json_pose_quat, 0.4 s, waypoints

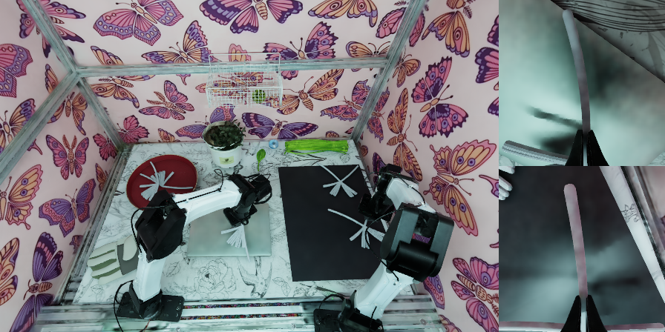R 339 -419 56, 6 -3 -100, -45 -89 0, 4. L 300 58 57, 14 14 -98, 62 -79 -2, 4. Camera -102 -29 881, 62 6 -78, 8 -100 -2
{"right": {"position": [0.339, -0.419, 0.056], "rotation": [0.009, 0.972, -0.231, 0.031], "gripper": 0.004}, "left": {"position": [0.300, 0.058, 0.057], "rotation": [0.045, -0.941, -0.324, -0.092], "gripper": 0.004}}

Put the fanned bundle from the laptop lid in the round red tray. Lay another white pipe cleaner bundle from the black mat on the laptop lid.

{"right": {"position": [0.341, -0.418, 0.070], "rotation": [0.007, 0.973, -0.225, 0.045], "gripper": 0.000}, "left": {"position": [0.298, 0.058, 0.079], "rotation": [0.033, -0.939, -0.328, -0.096], "gripper": 0.000}}
